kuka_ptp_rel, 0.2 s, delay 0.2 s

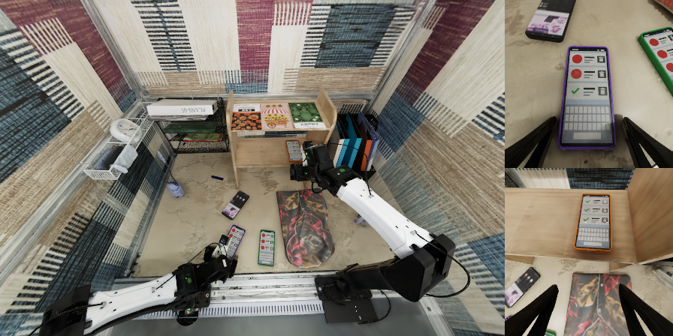R joints 22 85 80 -39 13 13, 405 -186 243, 71 5 -70, 6 -100 -2, 82. L joints -68 47 7 -16 -26 -33, 139 151 15, 58 -32 -75, -46 -89 2, 89. Camera -24 37 799, 63 -2 -78, -5 -100 -1

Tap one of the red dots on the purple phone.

R: PTP_REL {A1 0.65, A2 0.31, A3 2.48, A4 -4.27, A5 -4.40, A6 -2.32}
R: GRIP(0.0)
L: PTP_REL {A1 0.17, A2 -0.21, A3 -0.08, A4 -0.09, A5 0.00, A6 0.47}
L: GRIP(55.1)
